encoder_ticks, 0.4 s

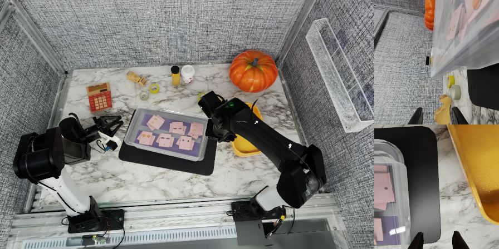R joints 32 88 72 -67 9 48, 263 -173 133, 18 -6 -98, -29 -96 1, 28. L joints 12 112 33 63 71 96, 374 227 102, 52 -85 -9, -16 0 -99, 31. Camera -87 -25 889, 47 -3 -88, -6 -100 0
2411,3049,2871,1288,2146,2592,28,2189,3317,2420,2769,2851,3146,31

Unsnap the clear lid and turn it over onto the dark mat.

2411,3049,2871,1288,2146,2592,27,2194,3355,2438,2756,2939,3245,31
